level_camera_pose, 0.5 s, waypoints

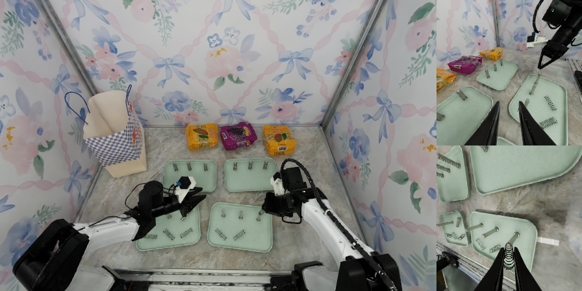R 152 781 353, -39 87 28, 90 42 -5, 16. L -87 727 385, 86 26 45, 47 -1 -89, 30. Camera 878, -3 76 64, 100 3 0
R538695338461587528590542495016 L478682346586526545547499411030

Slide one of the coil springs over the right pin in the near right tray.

R537695338460587528591542496000 L478682346586526545547499411031
